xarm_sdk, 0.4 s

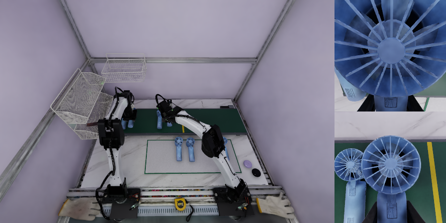R 468 36 108, 59 -1 -81, 0 -100 1, 34. L 450 305 95, 6 -1 -100, 0 -100 1, 34. Camera -118 64 894, 63 -1 -78, -1 -100 1
right.set_servo_cartesian([467.8, 36.0, 107.8, 179.1, -35.8, 0.6])
right.set_gripper_position(317)
left.set_servo_cartesian([449.8, 304.6, 94.8, 179.7, -3.4, -0.1])
left.set_gripper_position(318)

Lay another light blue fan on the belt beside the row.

right.set_servo_cartesian([475.8, 40.6, 64.5, 180.2, -36.7, -0.1])
right.set_gripper_position(195)
left.set_servo_cartesian([461.1, 304.6, 63.8, 179.6, -6.6, -0.1])
left.set_gripper_position(193)
